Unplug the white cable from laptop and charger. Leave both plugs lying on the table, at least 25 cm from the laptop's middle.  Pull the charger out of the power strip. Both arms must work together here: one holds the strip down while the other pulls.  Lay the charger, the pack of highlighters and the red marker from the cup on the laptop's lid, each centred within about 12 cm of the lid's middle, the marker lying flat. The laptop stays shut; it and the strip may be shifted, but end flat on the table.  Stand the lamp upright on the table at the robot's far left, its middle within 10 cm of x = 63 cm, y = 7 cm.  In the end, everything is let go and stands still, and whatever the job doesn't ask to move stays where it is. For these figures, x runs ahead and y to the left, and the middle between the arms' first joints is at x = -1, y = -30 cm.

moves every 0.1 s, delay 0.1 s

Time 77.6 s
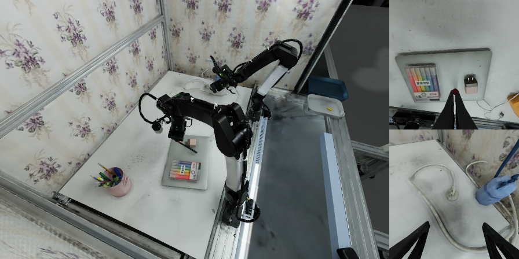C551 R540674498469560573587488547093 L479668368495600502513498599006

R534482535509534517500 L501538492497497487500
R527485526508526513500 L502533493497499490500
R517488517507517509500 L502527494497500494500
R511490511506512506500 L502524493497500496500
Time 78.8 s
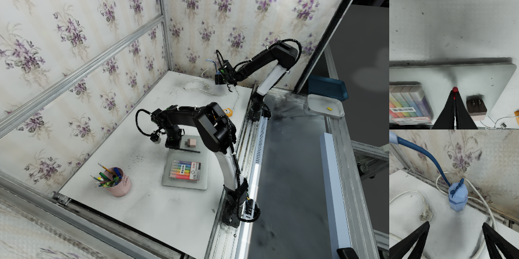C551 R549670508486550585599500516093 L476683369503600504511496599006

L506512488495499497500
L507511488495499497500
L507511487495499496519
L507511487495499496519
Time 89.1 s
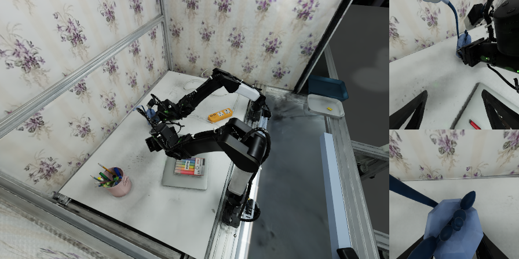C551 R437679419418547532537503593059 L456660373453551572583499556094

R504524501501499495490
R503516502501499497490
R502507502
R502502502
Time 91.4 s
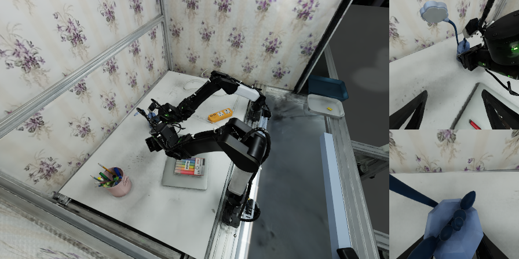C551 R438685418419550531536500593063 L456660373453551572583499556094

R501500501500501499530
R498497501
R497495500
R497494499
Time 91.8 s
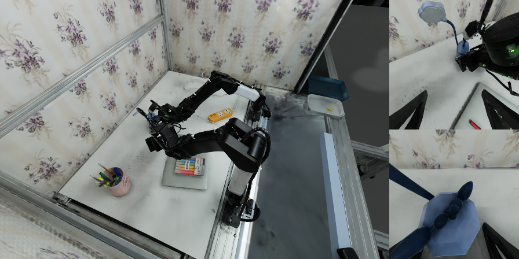C551 R439686419421552531536498593093 L456660373453551572583499556094

R497494499
R501489498
R506485496
R519474491
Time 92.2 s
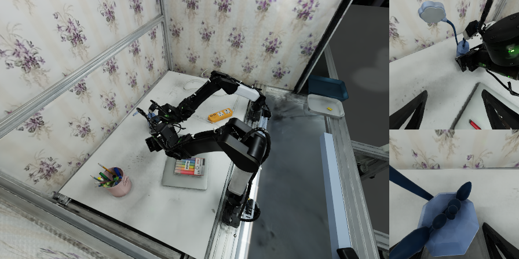C551 R439686419421552532537498593093 L456660373453551572583499556094

R531463485
R538455482499499503500
R540454483498499503500
R544464507498499501500
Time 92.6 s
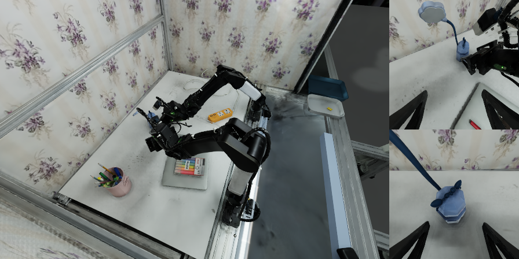C551 R450675415420551531535499594093 L456660373453551572583499556094

R548476531498498498500
R551484546499497497500 L501502509500496500500
R546483553497496498500 L502504517500492500500
R542480551497494499500 L504509536500482500500
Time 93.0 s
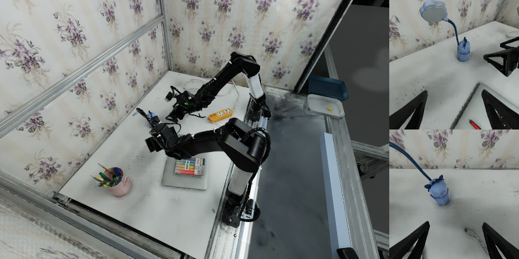C551 R469669428423555531536498593093 L456661374451552570581499558094

R540479545497492499500 L506512553500475501500
R534482534498491499500 L503513562501467502500
R529487527498491499500 L495507561503460503500
R520494516499491499500 L486496553505458506500
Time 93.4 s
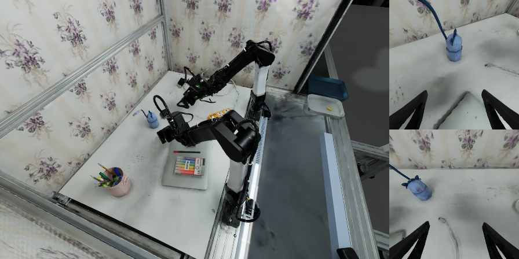C551 R481661444422556528534500594093 L464671395442558557570500571094

R515499509499492498500 L485491544506459507500
R507501501499493498500 L487493525504466505500
R502502497499494499500 L490498511502473503500
R501504496500495499500 L492500497500481502500
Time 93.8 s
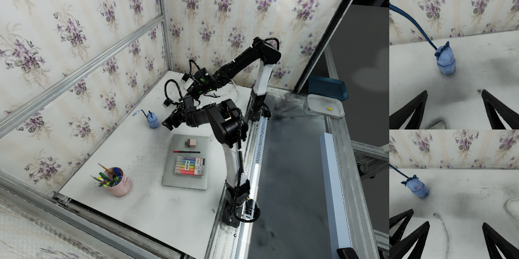C551 R485660447422557525531501595093 L462670411425552540547499588094

R502505497500496498500 L495499494500488502500
R502504498500497499500 L498497496500493502500
R501503498 L499496499500495501500
R501503499 L499497500500497501500
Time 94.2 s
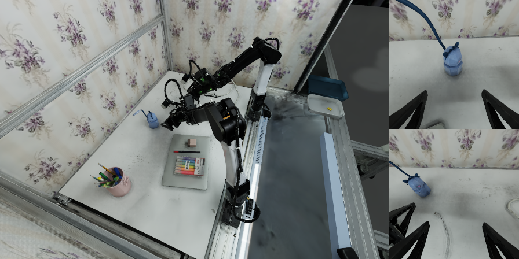C551 R485661446422558523529501596093 L460671409421552533538500592094

L499497501
L500497502
R499498500 L501498502
R499498500 L501499502
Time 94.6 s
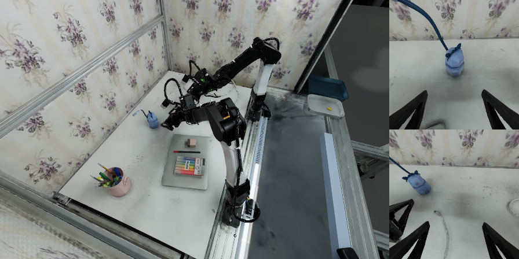C551 R485661446422558522528500596093 L460670409420551531536500593094

R499498500
hold
hold
hold
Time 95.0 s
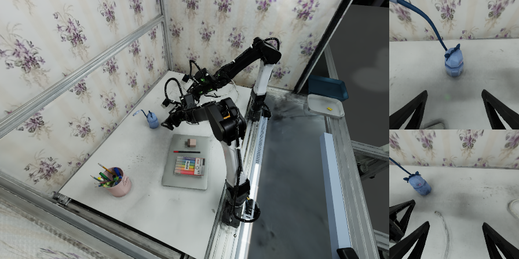C551 R485661446421558522527501596093 L460670409420551531536500593094

hold
L491503502500500500492
L483506504500499500492
L468513511500500500495
L455519513
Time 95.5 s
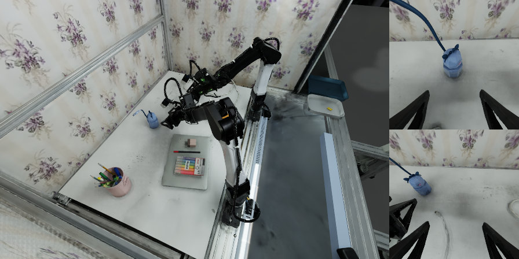C551 R485661446421558522527501596093 L457672412420551531536500593087

L453521513
L460521512
L469517514501503501500
L474515516502504501500
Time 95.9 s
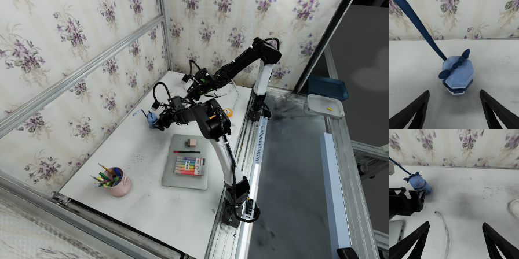C551 R485661446421558522527501596093 L443681415420553528533501594087

L479509513502503501500
L483505508502503501500
L487501505501503501500
L488500504501503501500
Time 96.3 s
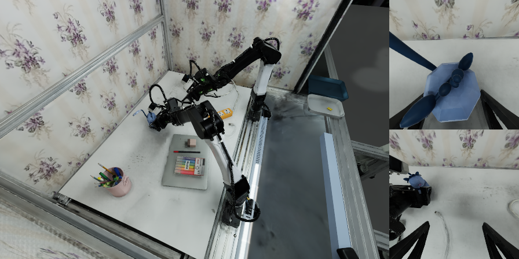C551 R485661446421558522527501596093 L439684418420552529534501594087

L491500503501502501460
L493500502501502501460
L495500501501502500460
L496500501501502500460
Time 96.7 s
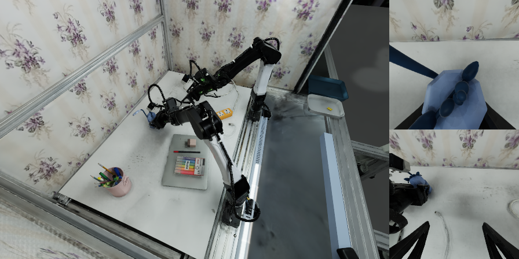C551 R485661446421558522528501596093 L437684418420552529535500594059

L496500501501502500460
L496500500501502500460
L497494500
L499488500
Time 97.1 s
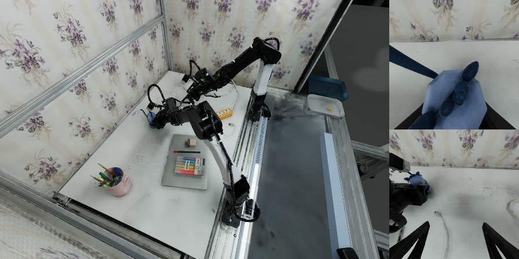C551 R485661446421558522528501596093 L437684418420552531536500593059

L501479500
L503468501
L504465501
L504462501
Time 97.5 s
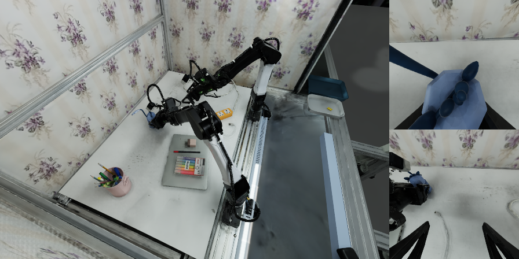C551 R485661446421558522528501596093 L437684418421554530536501593059

L503462501502500502490
L502462503504500503490
L501462504505500504490
L500462505505500504490
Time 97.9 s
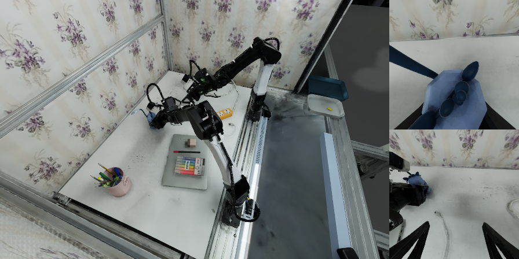C551 R485661446421558522528501596093 L438684417422556529536503593059

L500462505505500504490
L500462505505500504490
L499464506506500505490
L499471506505500504490
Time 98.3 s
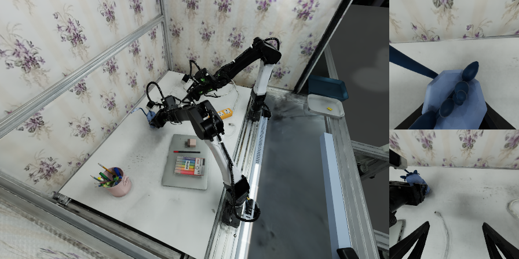C551 R485661446421558522528501596093 L438678417422555530536502593059

L499484504503500503490
L499497501
L500505499
L500505499
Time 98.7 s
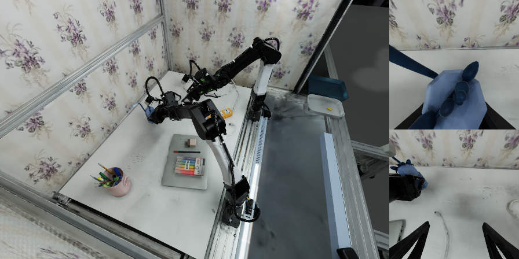C551 R485661446421558522528501596093 L437673418420551531536499593059

L500505499
L500506498
L500506498
L501507498
L501507498
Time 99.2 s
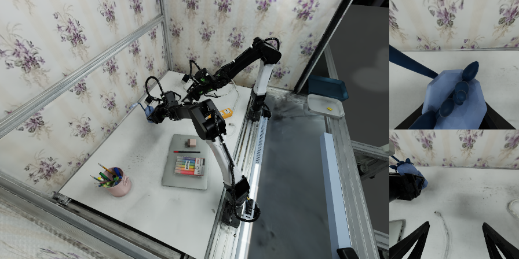C551 R485661446421558522528501596093 L437672419420550532536499593059

L501507498
L501507498
L501506499
L501506499
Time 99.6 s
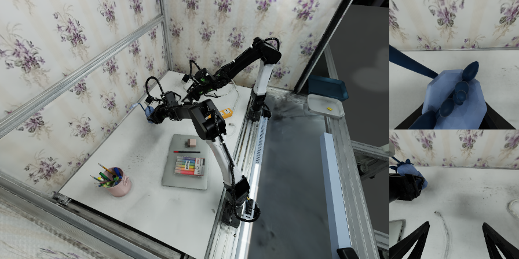C551 R485661446421558522528501596093 L437673418420551531536500593059

L500504500
L500504500
L500504500
L500504500
L494504492500498499490
L488503484500496499490
L474503466500492499490
L460502449500489499490
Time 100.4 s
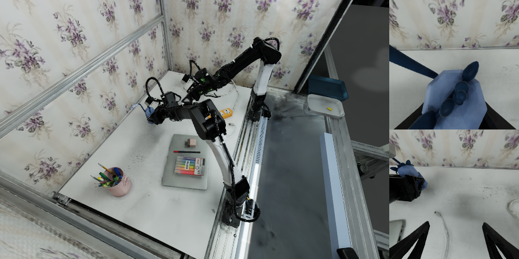C551 R485661446421558522528501596093 L436674416420552530535500594059

L446499433501485500490
L441493428502484501490
L443489431502485502490
L446488435502486502490
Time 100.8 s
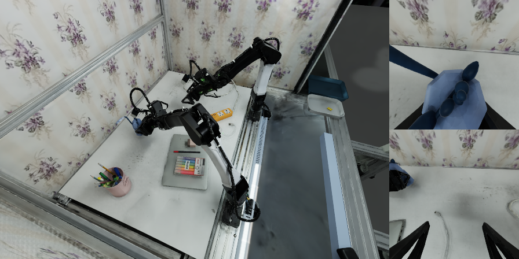C551 R485661446421558522528501596093 L418677392416553513517502599059

L448489438502487502490
L446490440502487502490
L448494444502490501490
L452501446501492500490
